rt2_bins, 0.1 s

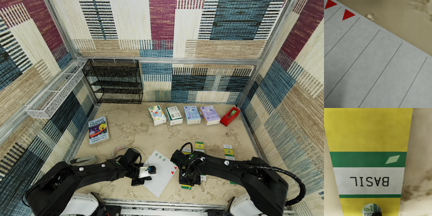R 146 -121 20, -1 -2 -100, -10 -99 2, 0. L 159 83 16, 0 -66 -75, -100 0 -1, 0. Camera -102 -1 834, 69 3 -72, 3 -100 -1

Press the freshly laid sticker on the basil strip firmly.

0 130 130 136 129 127 126 255 128 128 128 128 128 128 255
